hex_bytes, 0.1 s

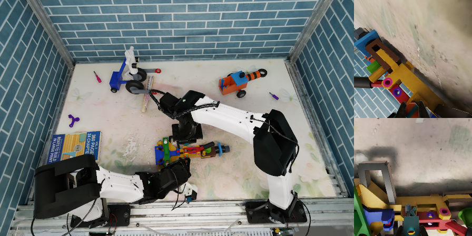R 26 750 342, -1 100 -1, 100 1 10, 16. L 25 787 280, 48 54 69, -71 70 -6, 14. Camera 833, -1 86 51, 100 1 0

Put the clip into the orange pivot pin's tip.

7FF80382F802819817FFF7FE8057FD800800800FF6
